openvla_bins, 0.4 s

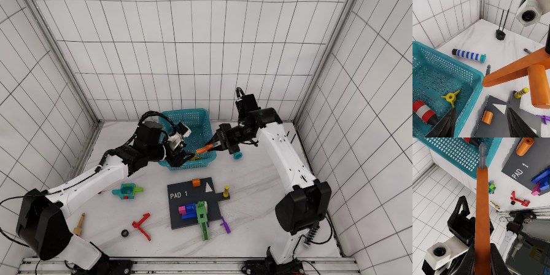R 14 32 743, -79 36 50, 34 93 -13, 16. L -71 49 802, 71 0 71, 57 59 -57, 57. Camera 886, 0 -65 -76

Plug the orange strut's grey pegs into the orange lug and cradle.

128 128 128 128 128 128 1 140 143 122 173 138 150 155
